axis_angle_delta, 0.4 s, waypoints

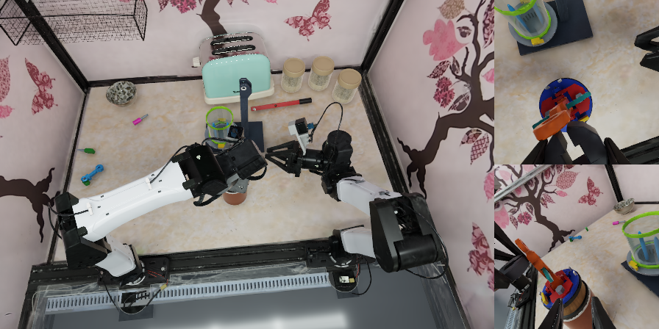R 259 -121 201, 28 96 -7, 83 -28 -48, 26. L 193 -12 232, 48 -15 -87, -31 -95 0, 46. Camera -133 -28 915, 45 -3 -89, -8 -100 -1

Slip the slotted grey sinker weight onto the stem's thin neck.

right position: 0.0 0.0 0.0; rotation: 0.20 -0.40 0.90 0.2; gripper: 2.7
left position: 0.9 0.0 0.0; rotation: 0.42 -0.51 -0.75 0.2; gripper: 0.1
